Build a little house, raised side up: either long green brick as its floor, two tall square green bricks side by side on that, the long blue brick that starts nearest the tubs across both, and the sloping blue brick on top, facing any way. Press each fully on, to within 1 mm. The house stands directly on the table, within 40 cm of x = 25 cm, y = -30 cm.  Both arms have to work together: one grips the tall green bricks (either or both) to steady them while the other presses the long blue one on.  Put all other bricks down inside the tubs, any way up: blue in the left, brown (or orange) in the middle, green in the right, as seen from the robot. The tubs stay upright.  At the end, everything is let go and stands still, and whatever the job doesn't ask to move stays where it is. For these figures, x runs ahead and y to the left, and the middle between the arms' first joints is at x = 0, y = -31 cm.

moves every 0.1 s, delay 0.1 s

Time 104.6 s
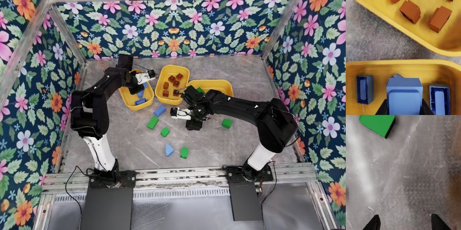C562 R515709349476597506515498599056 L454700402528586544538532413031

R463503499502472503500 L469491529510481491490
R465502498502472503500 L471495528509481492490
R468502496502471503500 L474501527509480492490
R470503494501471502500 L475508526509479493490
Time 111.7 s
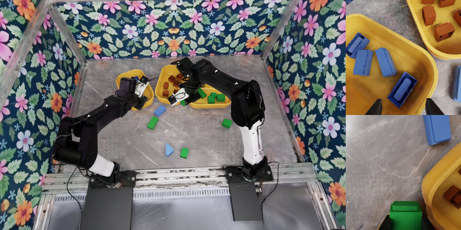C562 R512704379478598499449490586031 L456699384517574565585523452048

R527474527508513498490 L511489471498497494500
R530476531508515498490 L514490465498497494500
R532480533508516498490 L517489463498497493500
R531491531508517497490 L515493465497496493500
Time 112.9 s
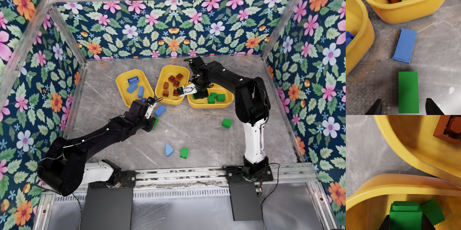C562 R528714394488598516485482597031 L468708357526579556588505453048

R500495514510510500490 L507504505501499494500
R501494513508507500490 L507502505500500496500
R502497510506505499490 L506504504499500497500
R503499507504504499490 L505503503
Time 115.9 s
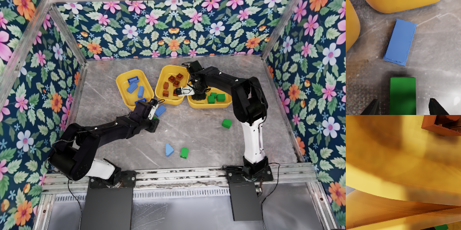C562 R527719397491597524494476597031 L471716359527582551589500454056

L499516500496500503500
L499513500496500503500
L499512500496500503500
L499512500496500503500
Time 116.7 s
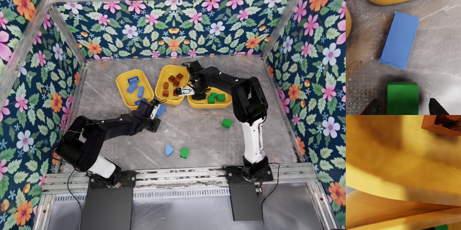C562 R527719397491597524494476597031 L472720360525585547589500454056

L497509497497500502500
L496509496497500502500
L496509496497500502500
L497508497498500502500
L498505497
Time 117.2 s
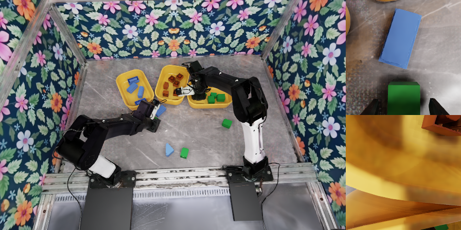C562 R527719397491597524494476597031 L472721360524585546589500454056

L498503497
L499502498
L499502498
L499502498
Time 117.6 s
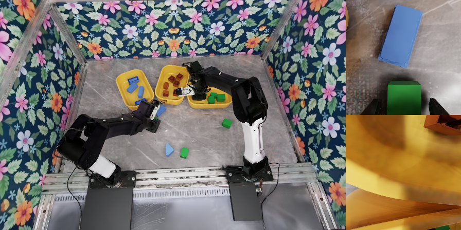C562 R528719396492597523494477597031 L471722359524586546589500454056

R498497503 L499502498
R497496504 L499502498
R498497504 L499502498
R498497504 L499502498
R498497504 L499502498
R498497504 L499502498
R498497503 L499501498
R499497503
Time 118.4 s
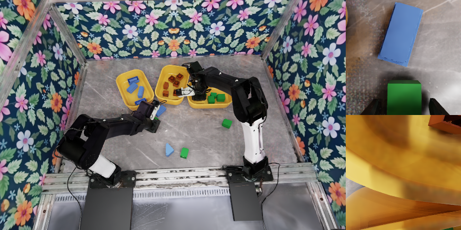C562 R528720396492597523494477597031 L471722359524586545589500454056

R499497502
R499498502
R499498501
R499498501501500500518 L500500500500500500460
R499498501501500500518 L500500500500500500460
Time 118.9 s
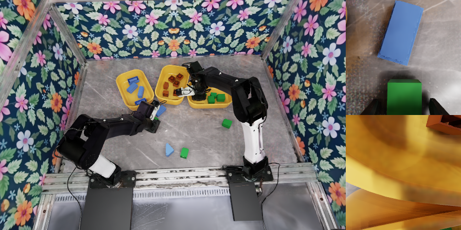C562 R528719397492597523494476597031 L471722359523586545589500454047

R500498501500500500517 L500500500500500500462
L500500500500500500470
L500500500500500500470
L500500500500500500470
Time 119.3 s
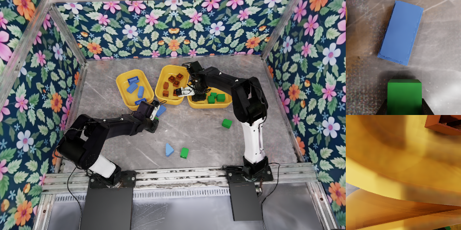C562 R527719397492597523494476597048 L471722359523586545589500454031

L502490501503500498490
L504480501506500496490
R500492495498503506500 L508472503505499492490
R500485491497505513500 L513467506504498489490
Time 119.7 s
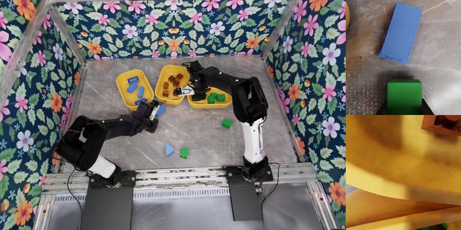C562 R527719397491597524494476597048 L471720359525585547589500454031

R498474485495506520500 L515472505497496486490
R500468480494508524500 L517474506492495483490
R498467477493508524500 L518474507490494482490
R495468474492507524500 L517475507489493482490
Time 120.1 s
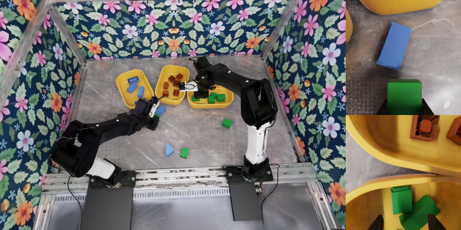C562 R527710395478595523502477597048 L474715359531583547589492456031

R493476476492505520500 L515479504490495484490
R494477475491505519500 L515481503489495485490
R496476474490506519500 L515482503488495484490
R497481475490506517500 L514483505490495486490
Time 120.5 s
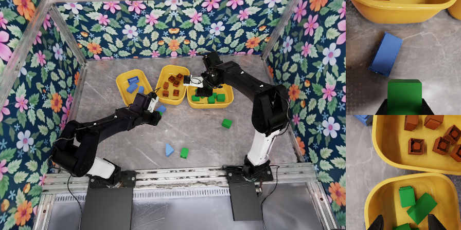C562 R527696389458588522513482597048 L478710361541581541589473464031

R497476475491506519500 L515484505489495485490
R496474475491506520500 L515484504489495485490
R496478477491505518500 L514484505490495486490
R496474478491505519500 L515482506490495485490
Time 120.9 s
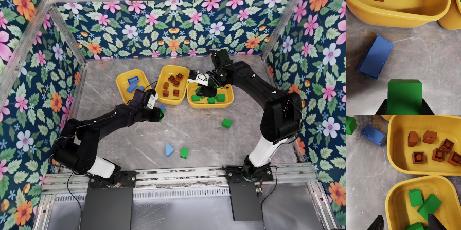C562 R527685383445581522522489597048 L481707362549580536587460472031

R495473477490505520500 L516481506489495484490
R496479478490504518500 L515482506490496486490
R496476477490504519500 L516481505489496485490
R495473477490504520500 L516480505489495484490
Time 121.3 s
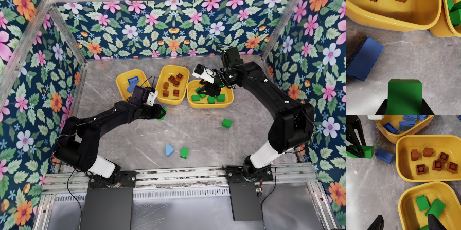C562 R527673378433571522528496596048 L484704363556576532583447480031

R495478480490504519500 L515482505490496485490
R495476477491505521500 L516480506489495484490
R495475475491505523500 L518478508488495483490
R495482481492504519500 L516478509491496485490
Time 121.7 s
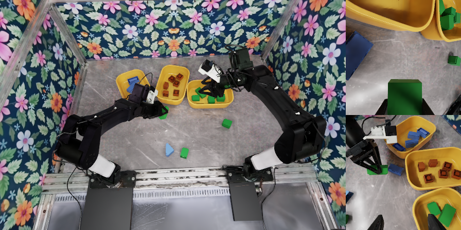C562 R527665372425562522533506594048 L486702363562573528578438489031

R494496489493504521500 L517477509491496484490
R494513496493505523500 L518475509490495482490
R495528499492506525500 L520473510489494480490
R495524505494507527500 L521470512488494478490
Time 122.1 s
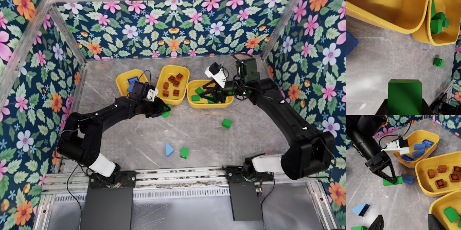C562 R527664365415547524537522590048 L490699364570567523568427503031

R493513509498507529500 L522469512488494478490
R493507511501507530500 L522468513488494477490
R493503511502507530500 L522467512488494477490
R493501511503507530500 L521467512488494477490
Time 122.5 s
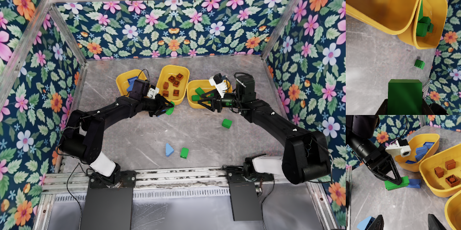C562 R526675364409529528539540583048 L495694366579557522554418518031

R491503511502506527500 L521467511487494477490
R490504508502505525500 L520469509487494477490
R492497505504504519500 L516476506491497483490
R490491504506502513500 L514479504491498484490
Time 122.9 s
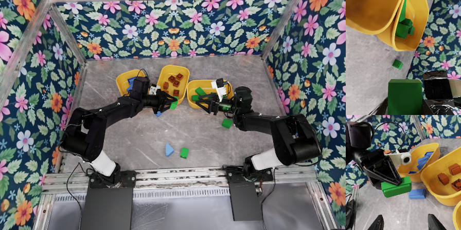C562 R524681367406512533534553578048 L500688369587544523536412532031

R491487504508501508500 L513481503492498485490
R490494504506500504500 L513482502492498486490
R493501504503500502500 L511485500494500489490
R493501506 L512485500495500489490
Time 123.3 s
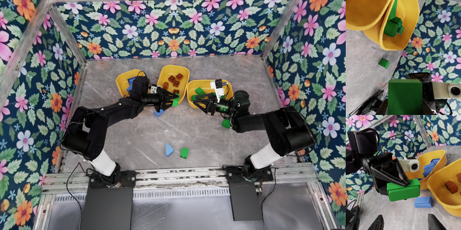C562 R521679366405504532529552580048 L502685371590536525524412541031

R493500507502500502500 L511486500495500489490
R491501507 L512487499495500489490
R491502506502500501500 L512486499495500489490
R493503505 L511486499496501490490
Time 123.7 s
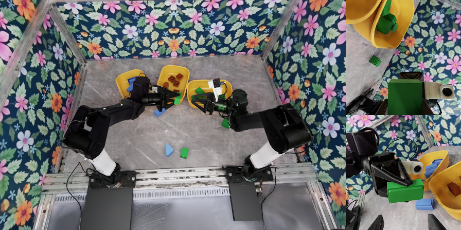C562 R519679367405503530527552581048 L504683372592530526515413546031

R495502505 L508488499498501492490
R498503505 L506490499499502495490
R498503505 L505492498500503496490
R499503505 L505493498501503497490
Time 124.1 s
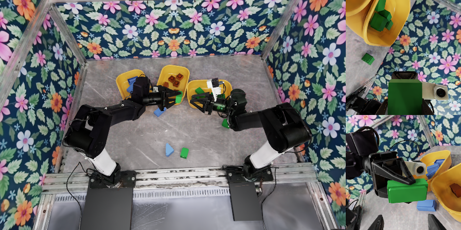C562 R518679367404503529526552581048 L505681372593526527510414549031

R499503505 L505493498501503497490
R499502504 L505493498502503497490
R499499502 L504494498502503498490
R499498501 L503495499
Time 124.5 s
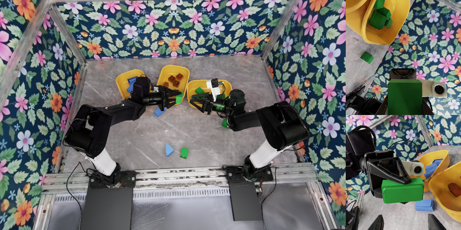C562 R518680368405503531528552581048 L505681372593525526509414549031

L502496500
L501496501
L501497501
L501497502
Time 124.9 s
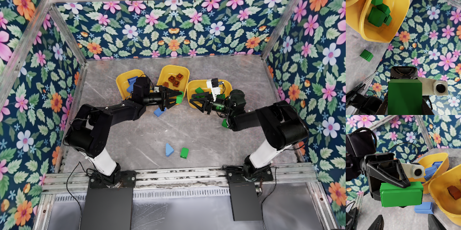C562 R518679368405502531528551582048 L506680371594524524510413549031

L501497502
L500498501
hold
hold
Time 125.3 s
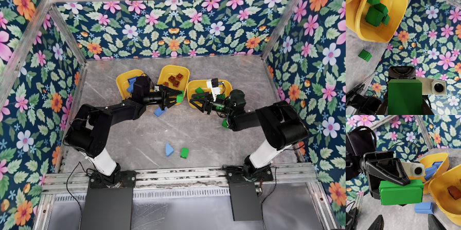C562 R518679368405502531528551582048 L506679372594523524509413548031

hold
R500501500499499500538
R500501500499499500538
R500501500499499500520
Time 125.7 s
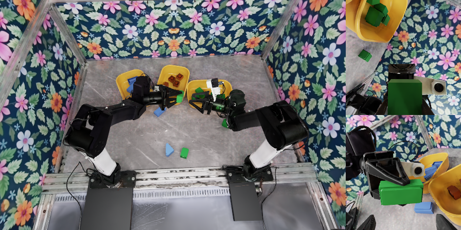C562 R518679368405502531528551582066 L506679372594523524509413548031

hold
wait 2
R494499501500499501500
R488498503501498501500
R481497504502497501500
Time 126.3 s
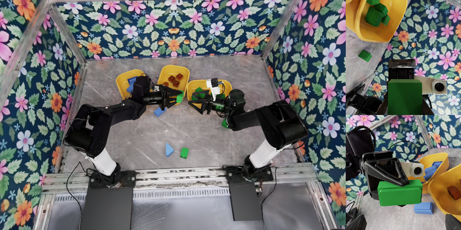C562 R517680369405502531527551582086 L506679372594523524509413548031

R480495505503497501500
R486495504503499501500
R489496505502500501500
R490498504502500501500
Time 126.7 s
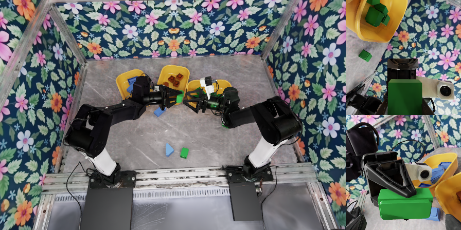C562 R511679369403501526523550583086 L506679372594523524509413548031

R489498505
R492498504501500501500
R493497503502500501500
R493497503502499501500
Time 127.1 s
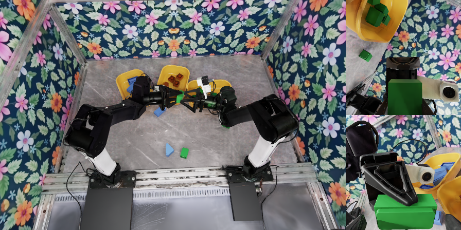C562 R508679370403501524521550584086 L506679372594524524510413548031

R491497503
R491497503
R494497501
R497498501
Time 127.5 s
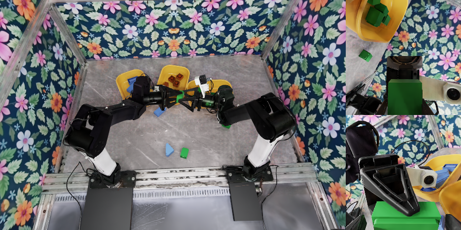C562 R505679371403500522520550585086 L506679372594524524510413548031

R499499502
R499499502
hold
hold
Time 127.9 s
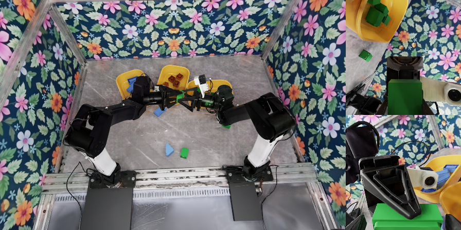C562 R505679371403500523520550585086 L506679372594524524510413548031

R500499501500500501460
R500499501500500501460
R500499500500500501460
R500498499501499500460
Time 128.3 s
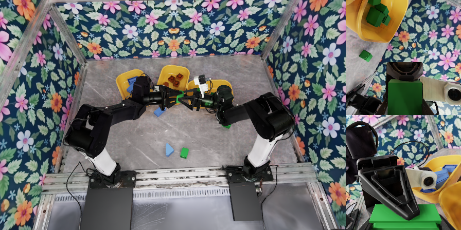C562 R505679371403500523520550584063 L506680372594524524510413548031

R500498499501499500460
R500498499501499500460
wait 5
L500500500500500500515
L500500500500500499515
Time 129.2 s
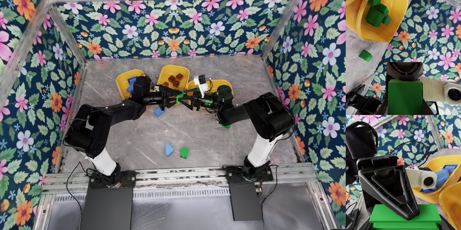C562 R505679371403500523520550584063 L506679372594524525510413548032

L500500500499500499514
hold
L501498501
L501498501
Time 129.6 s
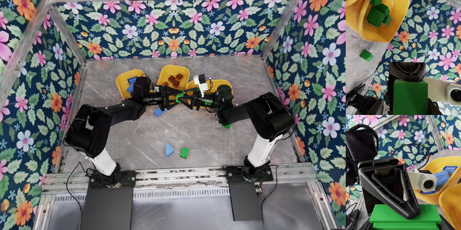C562 R504678372403499523520549585063 L506680371594524525509413549045

R510506495499502499490 L501498501
R520511490499504497490
R519520486494506492490 L488497498501497500500
R516522486491508488490 L475496495502495500500
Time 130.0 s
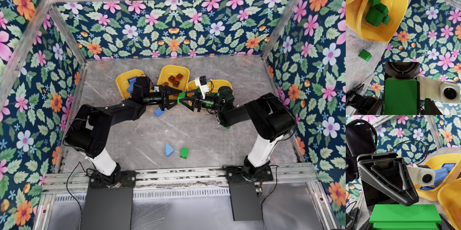C562 R506680371403501524521550584063 L506679372594523525509413549045

R508525488488508485490 L462495492503496504500
R506531491485510483490 L455495493505497508500
R503536492483509483490 L459499492504500510500
R504540491482509482490 L460510486502504514500
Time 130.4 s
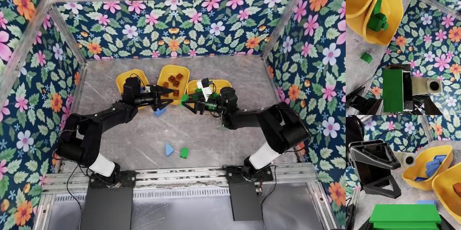C562 R510682367406513530532550580063 L495676371592524532508411545045

R505539492482510482490 L459518482499507518500
R504533493484509483490 L463517482499508517500
R504529494485509483490 L462511481500509518500
R503527495485510482490 L461510479501510519500
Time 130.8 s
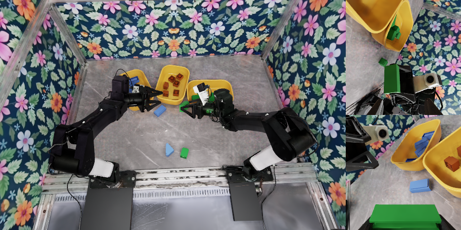C562 R510691364411532533546555570063 L482678369587538532522412543045

R503522496487509484490 L465509479500510516500
R504523495487510483490 L464510477500510517500
R505524495486511482490 L462511475499510519500
R505520495487509485490 L468509478499509516500
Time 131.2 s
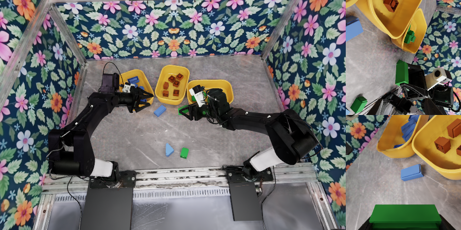C562 R509696363420549535559554560063 L471680366581551529539416538045

R505520494486510484490 L465510479500509518500
R506523494484512482490 L461513477499509520500
R505520494487510485490 L468511481498507517500
R507525493485510484490 L467511481498507519500
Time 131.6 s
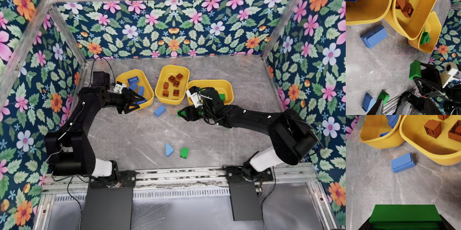C562 R508699362430562534570550551063 L460680363573563528554423532045

R510531492482512481490 L465512480498508521500
R508533490480513478490 L458512480499508523500
R507531489480513477490 L455511480499509525500
R510531488479513476490 L457511479499509526500
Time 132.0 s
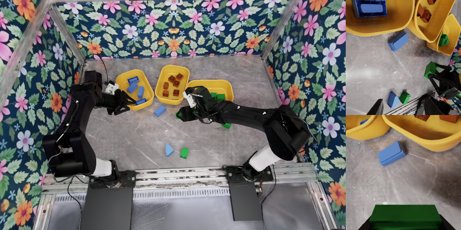C562 R507704361443576531581544539063 L449682360561575527570434527045

R514532487479514475490 L459509479499510526500
R516532486478514474490 L461508480499509526500
R517531484478514473490 L461505481500509526500
R518530484478514473490 L463504482500509527500
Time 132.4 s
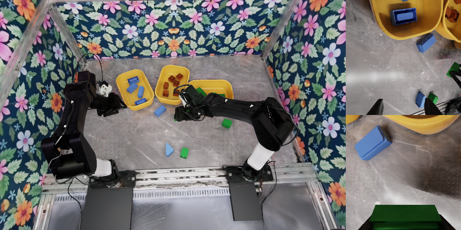C562 R506710360461590522591533525063 L438685357543587525586452520045

R519528483479513474490 L465503483500508526500
R521523483483511478490 L474502485499506520500
R521520482485509480490 L477503485498505518500
R520518482487508481490 L479505486497505516500
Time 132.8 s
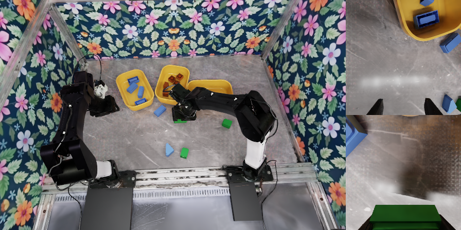C562 R506715359480597511597519512063 L429685355524593528595472512045

R517517484488507483490 L480506486497505515500
R517516485489505485490 L484507486496504513500
R518516485491504486490 L486507487497504512500
R517516487492503488490 L487506488497503512500
